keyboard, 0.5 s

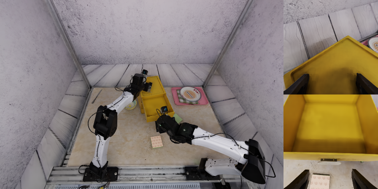R 133 694 383, -16 66 73, 97 -2 23, 70. L 34 647 696, 40 39 83, 90 2 -44, 78. Camera 884, 0 75 66, 100 0 0

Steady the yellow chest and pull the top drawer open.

R> d1 r14 s12 L> x1
